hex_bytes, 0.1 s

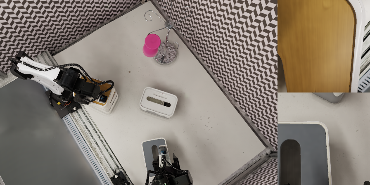R 121 1192 19, 7 77 63, 97 -20 13, 68. L -239 1184 297, 17 98 -7, -33 -1 -94, 46. Camera 1380, 0 96 26, 100 0 0

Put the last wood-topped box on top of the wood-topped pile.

80080080080080080043C7DC7EE80980C80481DFD1
